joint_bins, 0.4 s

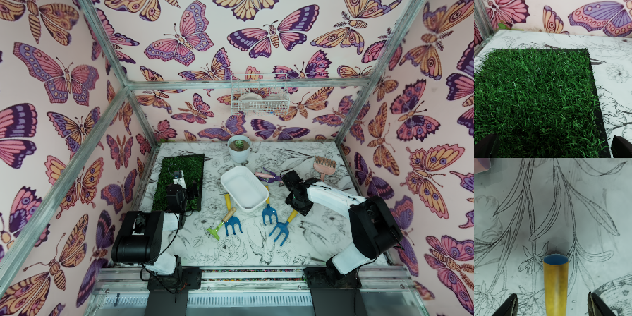R joints 25 93 55 -46 15 66, 279 -218 53, 19 -17 -97, -66 -75 1, 54. L joints -1 89 21 45 -6 -2, 386 315 98, 92 9 -38, 10 -99 0, 88. Camera -121 56 905, 63 1 -77, -1 -100 -1

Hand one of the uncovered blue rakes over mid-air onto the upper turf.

128 134 121 141 128 128 155 128 128 128 128 128 128 255
